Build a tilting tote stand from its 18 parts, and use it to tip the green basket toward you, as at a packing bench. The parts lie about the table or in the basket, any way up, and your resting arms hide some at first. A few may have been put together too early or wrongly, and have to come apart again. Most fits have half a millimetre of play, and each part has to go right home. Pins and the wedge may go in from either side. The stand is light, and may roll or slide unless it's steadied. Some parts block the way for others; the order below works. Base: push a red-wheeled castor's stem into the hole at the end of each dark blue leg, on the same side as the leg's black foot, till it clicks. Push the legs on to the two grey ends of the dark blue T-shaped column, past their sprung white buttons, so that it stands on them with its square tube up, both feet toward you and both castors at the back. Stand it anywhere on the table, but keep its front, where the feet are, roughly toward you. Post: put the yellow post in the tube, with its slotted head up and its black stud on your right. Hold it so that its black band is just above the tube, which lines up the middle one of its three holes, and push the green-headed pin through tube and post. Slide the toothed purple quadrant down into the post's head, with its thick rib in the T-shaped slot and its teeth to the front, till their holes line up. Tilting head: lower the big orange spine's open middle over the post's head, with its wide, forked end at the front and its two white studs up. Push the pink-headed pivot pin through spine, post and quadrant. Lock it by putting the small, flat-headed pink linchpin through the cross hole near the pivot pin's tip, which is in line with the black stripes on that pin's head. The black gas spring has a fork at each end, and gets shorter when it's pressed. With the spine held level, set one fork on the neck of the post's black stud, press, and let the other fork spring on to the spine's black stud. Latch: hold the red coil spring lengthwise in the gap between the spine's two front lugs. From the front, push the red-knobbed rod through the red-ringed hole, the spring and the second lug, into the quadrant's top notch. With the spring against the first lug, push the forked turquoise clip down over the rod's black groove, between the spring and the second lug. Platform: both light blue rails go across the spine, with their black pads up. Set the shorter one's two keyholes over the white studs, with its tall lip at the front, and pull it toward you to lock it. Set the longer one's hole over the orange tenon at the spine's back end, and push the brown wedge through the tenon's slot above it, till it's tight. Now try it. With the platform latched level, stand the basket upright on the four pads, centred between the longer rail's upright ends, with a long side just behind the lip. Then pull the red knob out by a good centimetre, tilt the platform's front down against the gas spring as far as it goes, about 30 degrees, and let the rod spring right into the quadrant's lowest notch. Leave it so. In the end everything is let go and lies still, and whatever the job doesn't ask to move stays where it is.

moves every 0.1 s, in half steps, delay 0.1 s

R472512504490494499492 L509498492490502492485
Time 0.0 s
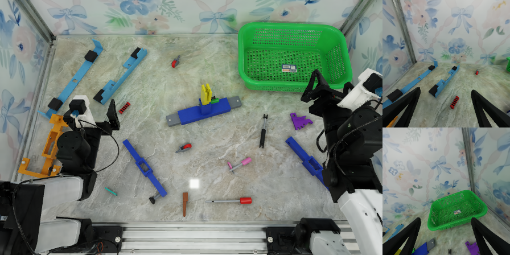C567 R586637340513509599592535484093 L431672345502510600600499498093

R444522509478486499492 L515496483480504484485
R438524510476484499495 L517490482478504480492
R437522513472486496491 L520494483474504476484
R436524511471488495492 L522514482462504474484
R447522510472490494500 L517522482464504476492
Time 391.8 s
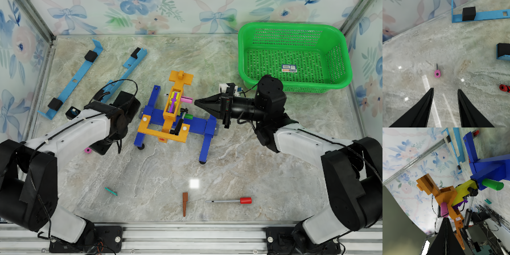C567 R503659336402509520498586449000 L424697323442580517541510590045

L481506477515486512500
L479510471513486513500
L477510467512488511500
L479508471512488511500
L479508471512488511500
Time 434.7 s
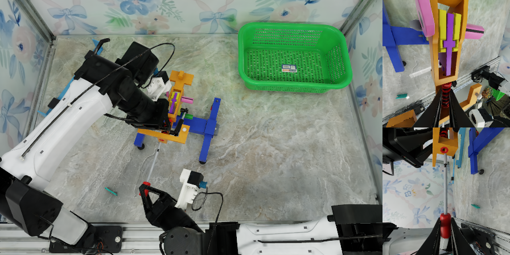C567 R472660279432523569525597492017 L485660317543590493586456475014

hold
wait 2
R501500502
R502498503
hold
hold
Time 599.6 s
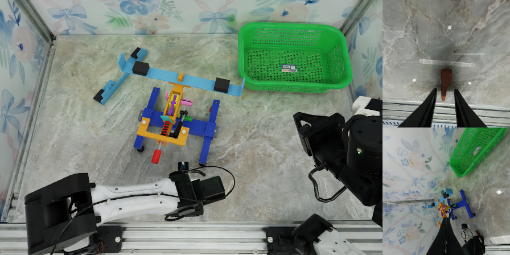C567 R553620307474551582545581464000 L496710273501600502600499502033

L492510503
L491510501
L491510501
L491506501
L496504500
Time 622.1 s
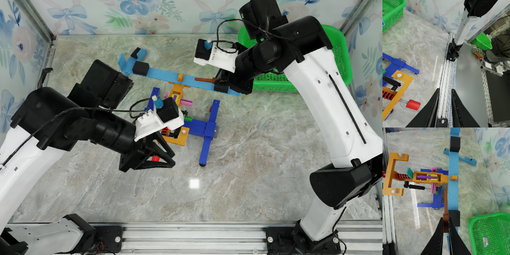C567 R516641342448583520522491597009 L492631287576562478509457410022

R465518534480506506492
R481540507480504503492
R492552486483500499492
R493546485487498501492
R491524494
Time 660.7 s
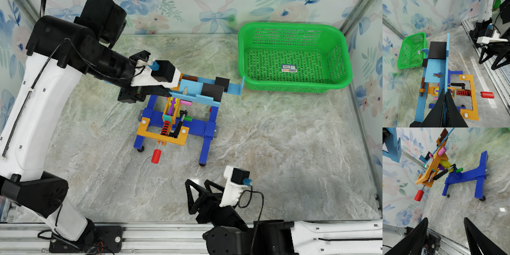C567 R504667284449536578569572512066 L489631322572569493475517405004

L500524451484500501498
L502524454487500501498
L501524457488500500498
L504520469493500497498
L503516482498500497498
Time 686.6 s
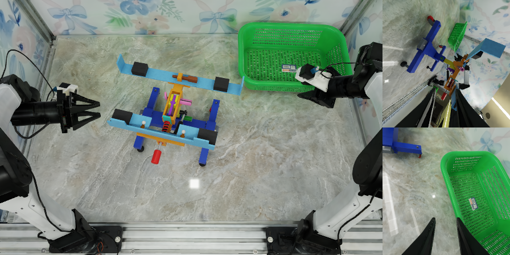C567 R587679358448575540532474591039 L438664333593530522520411540037

R501508494498472504500
R499508494496476505500
R497508492494480506500
R500508500494482506500
R500510496494484509500
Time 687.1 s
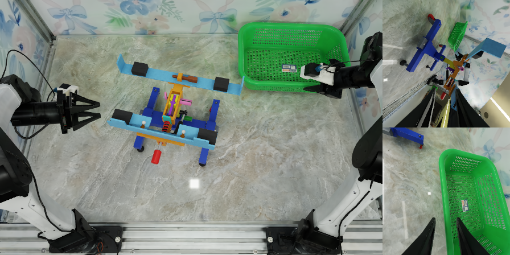C567 R591678364447576538515465592039 L438664333593530521519411541037

R497510492492486510500
R496512490490488511500
R496510493489488509500
R496510493491488508500
R493510488490490511500
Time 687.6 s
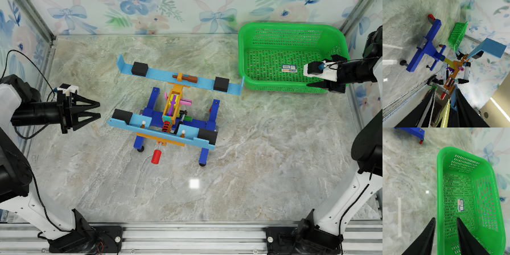C567 R593678366446576537509461592039 L438664333593530521519411541037

R491514482487494513500
R489514479487496513500
R488514481486498511500
R486512481486498511500
R486512481484498512500
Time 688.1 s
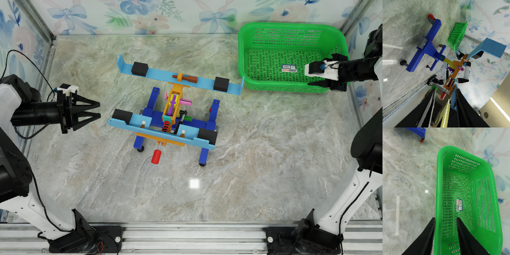C567 R594678367446576536506461592039 L438664333593530521519411542037

R487510482486498511500
R490508485489500509500
R493502488494500506500
R497498492
R500500496
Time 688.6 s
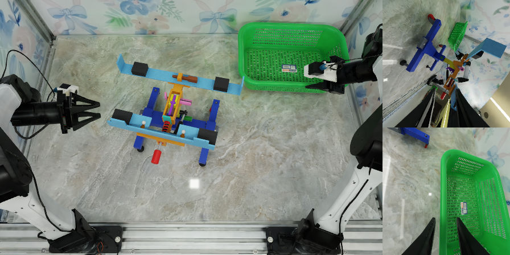C567 R592679365442575531507466594039 L438664333593530521519411541037

hold
hold
hold
hold
R492520505
R485534510
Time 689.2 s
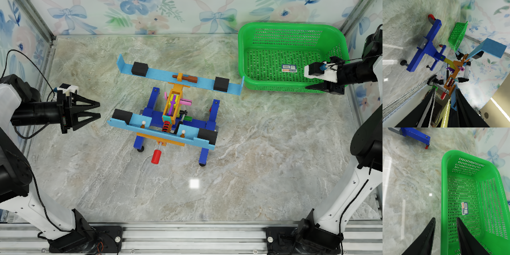C567 R592680364441575531508467594039 L438664333593530521519411542037

R484538512
R486532518
R483526522
R483524522
R486522518
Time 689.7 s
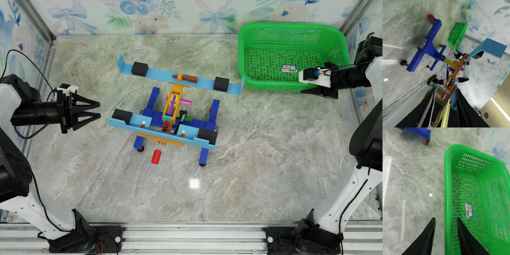C567 R590686365441575531507467594039 L438664333593530521519411542037

R491518515
R490520514
R488520515
R485524514
R484526512
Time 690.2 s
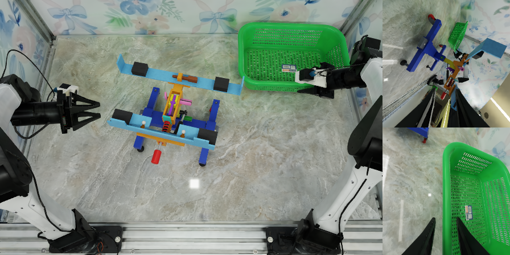C567 R589688366441574532507465594039 L438664333593530521519411542037

R487524510
R492518510
R496514509
R495512508
R495512508
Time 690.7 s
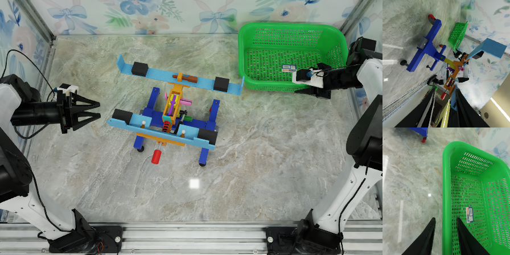C567 R587690367441574532507465594039 L438664333593530521519411542037

R495512508
R496512505
R499506503
R502502503
hold
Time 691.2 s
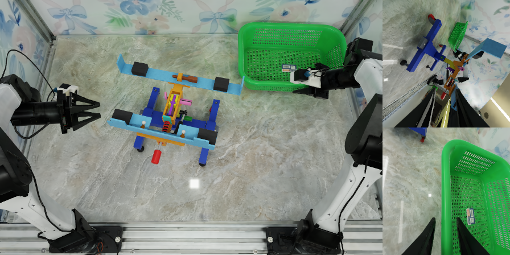C567 R586691368441574532508466594039 L438664333593530521519411542037

hold
R503500501499498498461
R503500501499498498461
R503500501499498498483
R502500499499498498486
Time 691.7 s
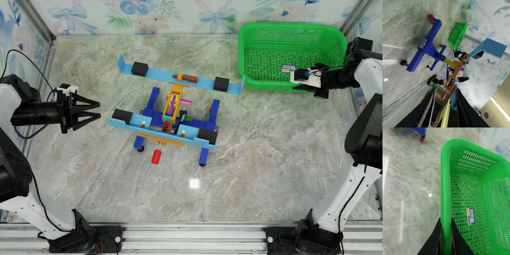C567 R587691368441574531508467594014 L438664333593530521519411542037

R502500499499498498486
R502500499500498500486
hold
hold
hold
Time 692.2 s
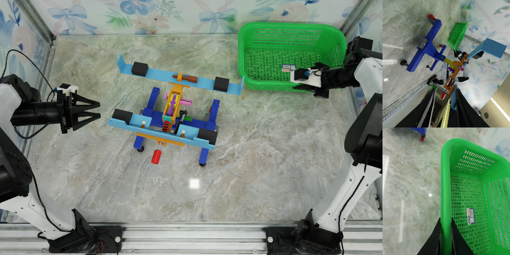C567 R587691368441575531507467594014 L438664333593530521519411542037

hold
R498468497
R497436495
R485410491501500497490
R474390488505500497490
R455382481510500494490
R442366475515500493490
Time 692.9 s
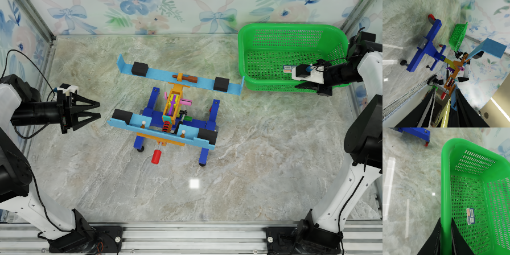C567 R586685365443578526506473596014 L438664333593530521519411542037

R437356475518500491490
R438364473519502493490
R440380469515504493490
R441386471515506493490
R443386469516506495490
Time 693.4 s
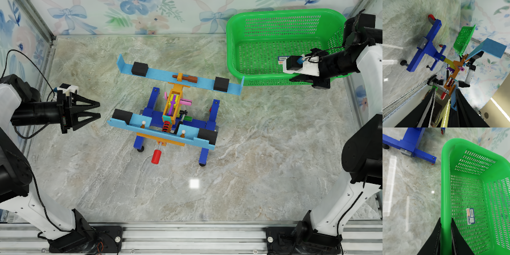C567 R574666359447581527502469595014 L438664333593530521519411542037

R443382472518506496490
R445376476521506496490
R445372476524508497490
R444372474525508499490
R444372471526508500490
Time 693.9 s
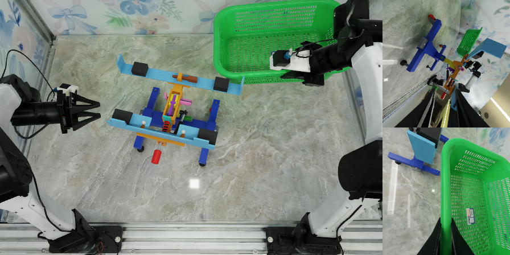C567 R562651353451583528501468595014 L438664333593530521519411542037

R444372471524508501490
R445374473525510503490
R444376471526510505490
R444378467526510505490
R438382465528512506490
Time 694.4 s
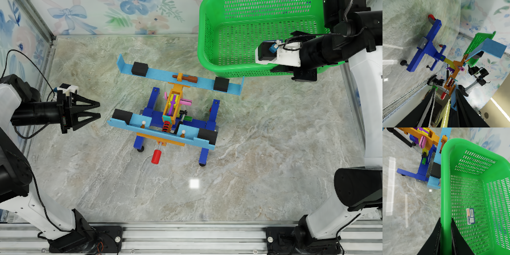C567 R550635346454582533501463593014 L438664333593530521519411542037

R434386463529512508490
R432402460522512510490
R431410461519514512490
R452424476519514512490
R452438476515516512490
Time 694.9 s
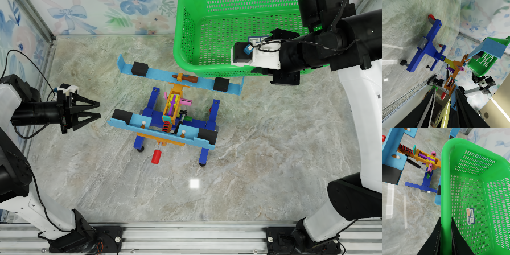C567 R534623337454581536502460592014 L438664333593530521519411542037

R445444473513516513490
R454442479516514514490
R442442475517512515490
R440444476518514517490
R452444483520516516490
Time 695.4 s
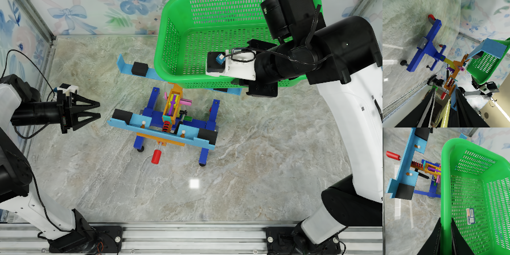C567 R523624330457584533505465594014 L438664333593530521519411542037

R443444481520514521490
R437448483520516521490
R448448492520516521490
R436448488519514523490
R432450489519516526490
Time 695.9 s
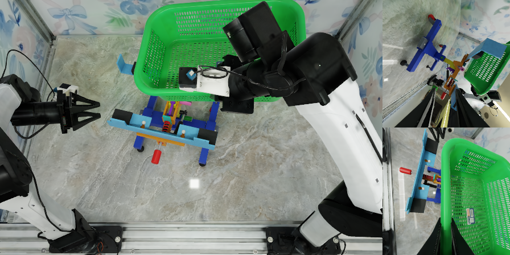C567 R512624322457584533507467594014 L438664333593530521519411542037

R443452496518516524490
R433454490517516527490
R428452491515516528490
R437454497516516525490
R427456493515514528490
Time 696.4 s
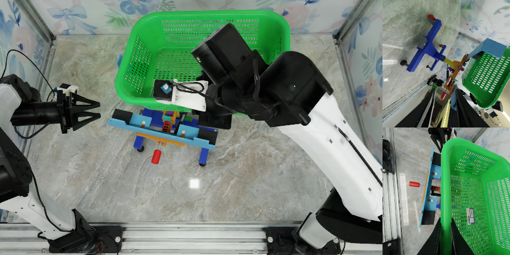C567 R501625314456583534511468594014 L438664333593530521519411542037

R420458496514518529490
R428456502515516528490
R423458498514516529490
R430454501513516532490
R431452499513516532490
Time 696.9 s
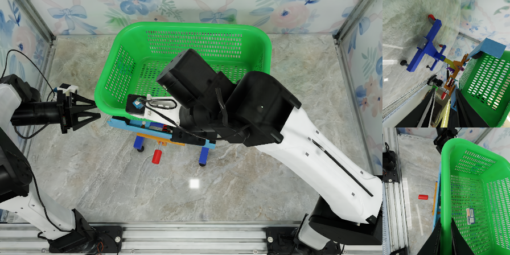C567 R490627308455582534515469594014 L438664333593530521519411542037

R443452503512512530490
R457462510513512528490
R468470513511510526490
R471478511513508525490
R481472507512506523490
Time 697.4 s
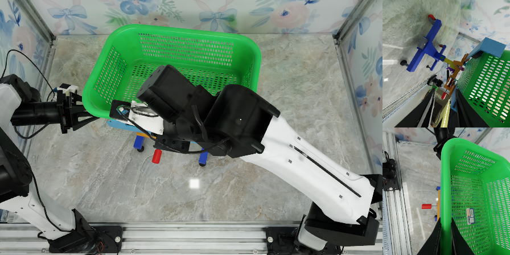C567 R483629307453580537520469593015 L438664333593530521519411542037

R488470503508504521490
R489472502507504519490
R489478502507504519490
R491482501507504519490
R492484498506504517490
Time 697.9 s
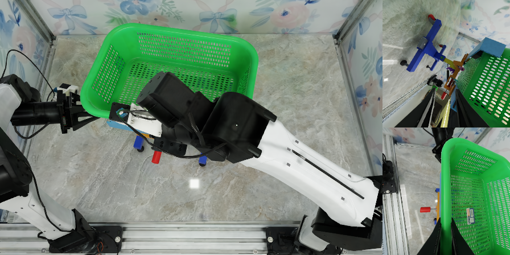C567 R482630307451578539522467592015 L438664333593530521519411542037

R490484499505502516490
R491482501504502514490
R491480501504502514490
R493478500503502512490
R493478500503502512490
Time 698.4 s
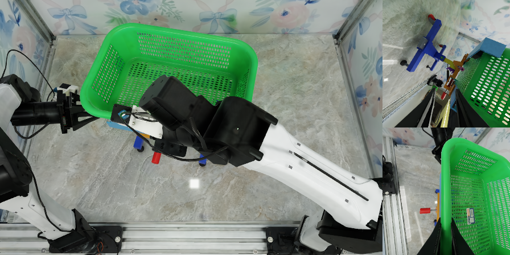C567 R482631307450577540523467592015 L438664333593530521519411542037

R493478500503502512490
R494478499505502511490
R494478499504502510490
R493480500504502510490
R494480501504500510490
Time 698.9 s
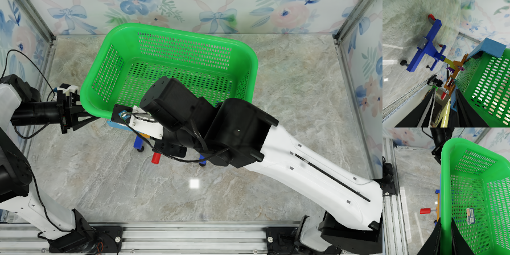C567 R482631307449576540524467591014 L438664333593530521519411542037

R494480501503500508490
R497482502504500507490
R497484502504500507490
R497484502503500505490
R498488504
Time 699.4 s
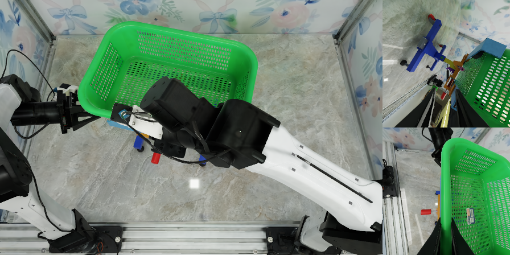C567 R481630307447574541525468591014 L438664333593530521519411542037

R499496503
R499496503
R499496503
R499498503
hold
R501504502
